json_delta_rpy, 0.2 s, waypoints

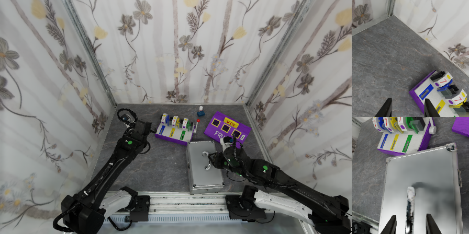R 174 -121 216, 59 44 -67, 9 -87 -49, 35. L 317 264 270, 80 27 -53, 50 -79 36, 37. Camera -127 73 901, 63 -1 -77, -1 -100 1

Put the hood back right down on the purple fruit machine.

{"right": {"position": {"x": 39.4, "y": -40.9, "z": 18.5}, "rotation": {"roll": -2.5, "pitch": -5.3, "yaw": 8.9}, "grip": 0.37}, "left": {"position": {"x": 0.2, "y": -0.7, "z": 0.0}, "rotation": {"roll": 0.1, "pitch": -0.4, "yaw": -0.2}, "grip": 0.40}}
